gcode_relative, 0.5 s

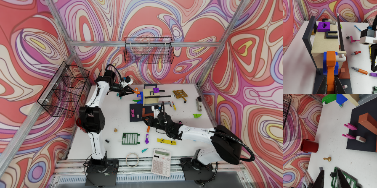R 261 33 155, 52 76 -39, 21 -56 -80, 19. L 415 112 269, 6 -90 -43, -100 -7 0, 10. Camera -123 65 890, 64 -2 -77, -2 -100 1

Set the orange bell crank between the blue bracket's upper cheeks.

T1 G91 G1 X0.0 Y0.0 Z0.0 A0.0 B0.0 C0.0 S18.7
T2 G91 G1 X-0.3 Y-0.6 Z-1.5 A0.0 B-0.1 C-0.1 S0.0
